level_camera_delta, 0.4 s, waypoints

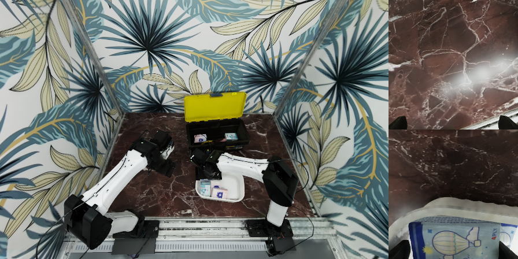R 84 823 345, -1 98 18, 100 1 3, 80. L -135 707 331, 8 98 17, 91 0 -42, 88. Camera 880, 1 78 63, 100 -2 0

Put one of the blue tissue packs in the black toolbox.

R504506499499499499501 L500500500500500500501
